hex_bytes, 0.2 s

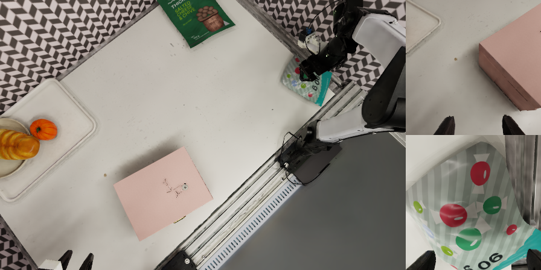R 374 695 347, 0 100 -1, 85 1 53, 80. L -280 556 -182, 11 62 78, 99 0 -13, 43. Camera 752, 1 98 19, 100 -1 0

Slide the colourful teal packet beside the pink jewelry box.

8028048D68027FF7F51AE800800800800800800824
